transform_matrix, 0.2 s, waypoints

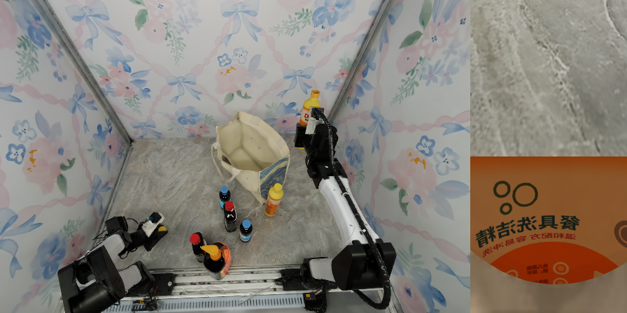R 456 -310 375, 98 -7 -20, -7 -100 1, 47. L 200 279 25, 49 -56 -67, -74 -68 3, 31. Camera -90 -32 918, 61 -1 -80, -3 -100 -1
right matrix: 0.198 -0.068 0.978 0.456 -0.002 -0.998 -0.068 -0.310 0.980 0.011 -0.198 0.375; gripper: 0.047
left matrix: 0.466 -0.736 0.491 0.200 -0.477 -0.677 -0.561 0.279 0.745 0.028 -0.666 0.025; gripper: 0.031

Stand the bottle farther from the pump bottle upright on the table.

right matrix: 0.128 -0.064 0.990 0.464 -0.002 -0.998 -0.064 -0.337 0.992 0.006 -0.128 0.362; gripper: 0.003
left matrix: 0.431 -0.749 0.503 0.202 -0.474 -0.663 -0.580 0.275 0.768 0.011 -0.641 0.018; gripper: 0.000
